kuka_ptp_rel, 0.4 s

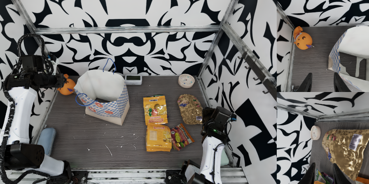R joints -31 53 36 -14 -12 64, 290 -440 194, 82 -27 -51, -56 -17 -81, 32. L joints 6 87 103 -61 7 7, 397 332 338, 70 -4 -71, -6 -100 0, 35. Camera -122 -58 889, 62 -1 -78, -1 -100 0

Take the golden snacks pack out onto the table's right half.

R: GRIP(32.4)
L: PTP_REL {A1 -0.05, A2 0.04, A3 -0.15, A4 0.08, A5 -0.14, A6 0.22}
L: GRIP(35.7)
